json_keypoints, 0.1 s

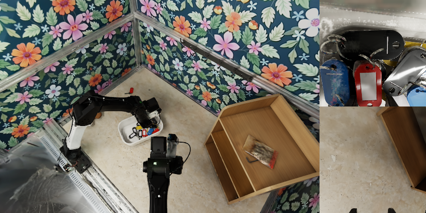R 292 -155 214, 55 -17 -82, 38 -82 43, 33. L 396 157 21, 13 -3 -99, -23 -97 0, 27. Camera 60 -259 1010, 41 37 -83, 67 -74 0
{"right": {"points": [225.8, -134.9, 312.3, 282.2, -133.5, 203.2, 302.3, -176.5, 225.7]}, "left": {"points": [380.0, 161.2, 140.3, 390.4, 134.4, 21.5, 401.2, 180.1, 21.4]}}

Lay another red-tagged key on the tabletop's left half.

{"right": {"points": [225.7, -134.8, 312.2, 282.0, -133.1, 202.9, 302.5, -176.9, 225.9]}, "left": {"points": [382.9, 162.1, 141.0, 395.7, 141.5, 22.3, 403.1, 174.1, 22.2]}}
